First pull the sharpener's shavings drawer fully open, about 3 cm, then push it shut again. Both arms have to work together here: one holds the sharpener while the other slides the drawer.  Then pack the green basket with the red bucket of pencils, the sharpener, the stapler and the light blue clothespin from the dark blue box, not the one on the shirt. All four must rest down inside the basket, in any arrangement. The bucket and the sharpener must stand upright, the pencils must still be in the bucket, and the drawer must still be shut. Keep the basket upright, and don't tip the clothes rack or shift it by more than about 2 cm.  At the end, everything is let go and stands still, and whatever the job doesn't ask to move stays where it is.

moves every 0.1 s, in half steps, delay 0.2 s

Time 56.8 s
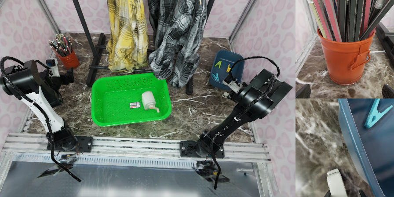C562 R613704368481589541569483570035 L387692404504522598600500496093

R504494501
R504494501
R502494501
R502494501
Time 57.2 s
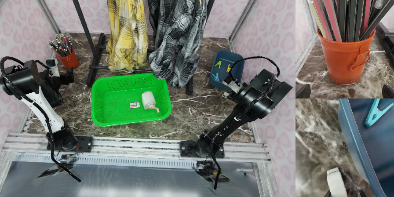C562 R614704368482590540569482570035 L387692404504522598600500496093

R501494504
R502494501
R503494503
R502494501
R501496504
R503496503
R502494501
R502496501
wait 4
R499502496499500502500
R496506493
R494512491495500505500
R493518489495500505500
R493522489493502506500
R493524489493502506500
R493524489493502506500
R493524489493500506500
R493524489493500506500
R493524489493500506500
R493520489493500506500
R494514491495500505500
R497508495
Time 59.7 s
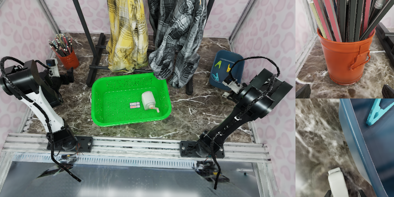C562 R614706368481590539569484571035 L387692404504522598600500496093

R497504497
hold
hold
hold
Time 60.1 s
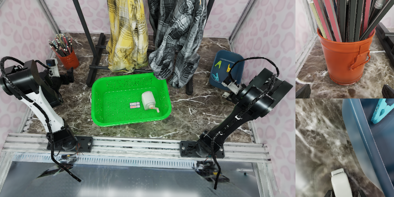C562 R613707367479590537569487571035 L387692404504522598600500496093

R500498500500500500465
R500498500502500499465
R502500499502500499483
R500500500500500500483
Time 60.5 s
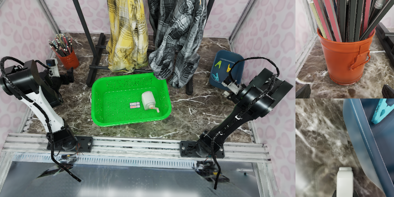C562 R613707367479590537570487571018 L387692404504522598600500496093

R500500500500500500483
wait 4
R505470488
R512440474
R498416463
R486394462503502495490
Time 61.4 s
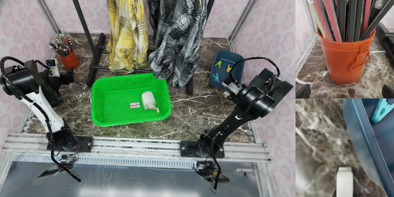C562 R613707366478590537570488571018 L387692404504522598600500496093

R452404469
R430428471500502500490
R413458469497504505490
R403472470494506508490
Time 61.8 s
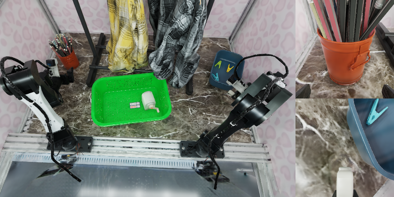C562 R613695361481590538570486570017 L387692404504522598600500496093

R406472473495510505490
R413468478497512503490
R416468479499512502490
R418470478497514503490
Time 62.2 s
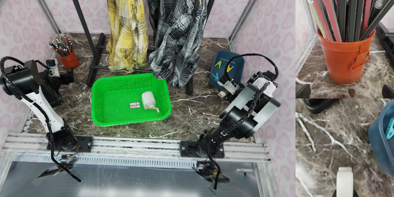C562 R597689356479591537570488570017 L387692404504522598600500496093

R415472477497514503490
R417472477497516503490
R417474475497516505490
R419476476495518505490
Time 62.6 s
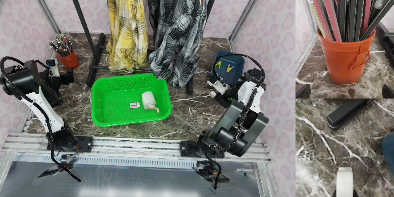C562 R585685354479591537571488569017 L387692404504522598600500496093

R421478475495518505490
R422478477495518503490
R422480479497520503490
R423480483497522503490
